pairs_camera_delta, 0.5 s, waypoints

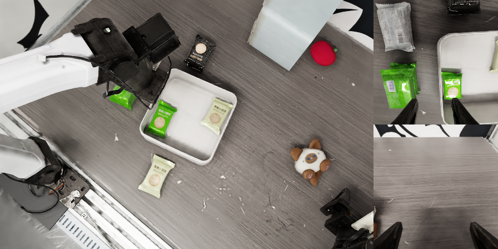R 390 183 687, 58 -51 63, 76 63 -18, 85. L -86 -86 695, 10 9 99, 88 46 -13, 42. Camera 763, 0 -24 -97

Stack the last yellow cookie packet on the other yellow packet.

R: position x=+0 y=+0 z=+0 | L: position x=+68 y=+16 z=-7 rotation rx=+1.0 ry=-1.1 rz=-2.2 grip=-12
